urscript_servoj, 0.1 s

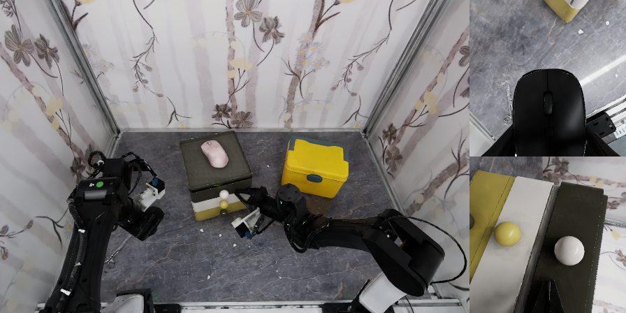R joints 42 95 39 44 -13 -103, 317 35 168, 56 81 -20, -3 26 96, 0. L joints 5 67 67 -81 8 36, 201 302 190, 17 -11 -98, -53 -85 0, 60. Camera -119 61 886, 63 -1 -78, -1 -100 1
servoj([0.7314, 1.6572, 0.6861, 0.7756, -0.2217, -1.7983]) # right
rq_move(255) # right
servoj([0.0898, 1.1688, 1.1769, -1.4155, 0.1481, 0.6287]) # left
rq_move(94) # left

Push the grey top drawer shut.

servoj([0.7177, 1.6915, 0.7514, 0.7751, -0.2341, -1.8063]) # right
rq_move(132) # left
